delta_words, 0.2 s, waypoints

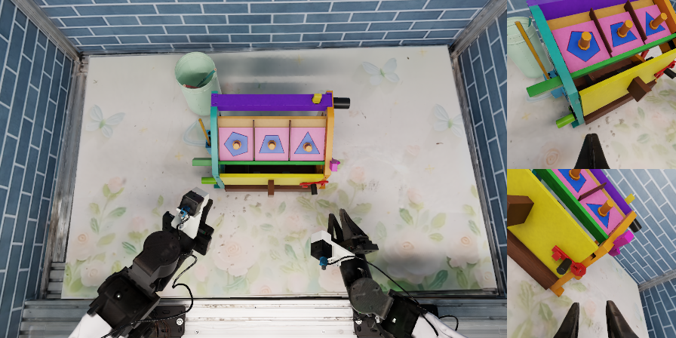R 174 721 81, -19 19 96, 66 -70 27, 25. L -112 683 102, 42 49 76, 88 0 -48, 0. Camera 868, -2 97 26, 100 2 0

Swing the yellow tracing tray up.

R down 2 near 2 tipaway 1 ccw 3 tipright 1 open 1 L down 8 near 5 tipnear 1 cw 1 tipleft 1
